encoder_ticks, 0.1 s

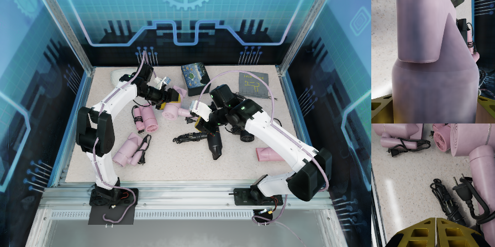R joints 37 78 71 -49 -22 -27, 233 -47 220, 18 61 -77, 95 -31 -2, 0. L joints -18 109 90 -47 50 -21, 370 51 177, 1 -80 -60, -16 -60 79, 66. Camera -172 -1 943, 50 0 -87, 0 -100 0
2472,2934,2857,1485,1800,1740,0,1846,3290,3067,1517,2616,1812,66

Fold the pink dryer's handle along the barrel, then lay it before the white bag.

2485,2925,2749,1594,1805,1750,0,1846,3290,3068,1517,2616,1812,26
